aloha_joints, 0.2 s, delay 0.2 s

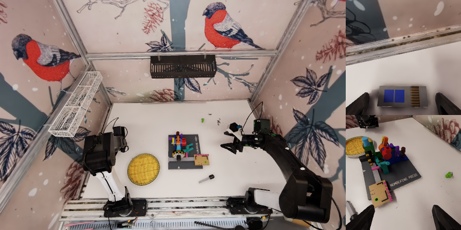R joints -9 72 48 -39 -54 -59, 283 -210 182, 37 76 -53, 90 -44 0, 76. L joints 11 107 47 -7 -40 -57, 319 480 14, 16 69 -70, 97 -23 -1, 88. Camera -119 63 883, 64 0 -77, -2 -100 -1
[0.190, 1.869, 0.813, -0.117, -0.702, -0.993, 1.00, -0.150, 1.261, 0.837, -0.676, -0.945, -1.028, 0.85]

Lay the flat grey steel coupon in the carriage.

[0.198, 1.865, 0.807, -0.097, -0.683, -0.977, 1.00, -0.150, 1.261, 0.837, -0.676, -0.945, -1.028, 0.85]
